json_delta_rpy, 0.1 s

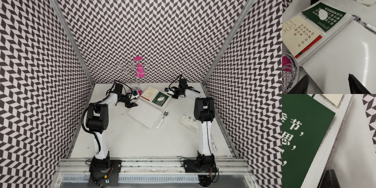R 576 -185 33, 45 52 -73, 89 -17 42, 0. L 439 118 102, 18 -78 -60, -98 -18 -6, 64. Camera -108 61 881, 63 1 -78, 0 -100 -1

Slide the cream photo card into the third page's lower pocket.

{"right": {"position": {"x": -1.1, "y": 2.4, "z": 1.2}}, "left": {"grip": 0.70}}
